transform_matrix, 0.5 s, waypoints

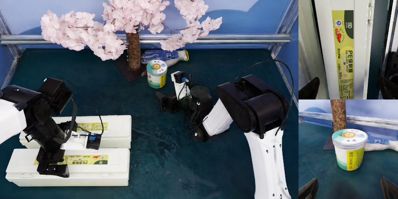R 475 -87 50, 85 48 -21, 49 -87 0, 96. L 174 214 118, -2 -16 -99, -100 3 1, 97. Camera -127 -5 739, 63 -1 -78, -1 -100 0
right matrix: 0.182 0.492 0.852 0.475 0.106 -0.871 0.480 -0.087 0.978 0.003 -0.211 0.050; gripper: 0.096
left matrix: -0.030 -0.999 -0.020 0.174 -0.987 0.032 -0.160 0.214 0.161 0.015 -0.987 0.118; gripper: 0.097

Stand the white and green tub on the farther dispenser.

right matrix: 0.178 0.496 0.850 0.475 0.107 -0.868 0.484 -0.087 0.978 0.005 -0.208 0.050; gripper: 0.097
left matrix: -0.033 -0.999 -0.025 0.171 -0.986 0.037 -0.163 0.214 0.164 0.020 -0.986 0.140
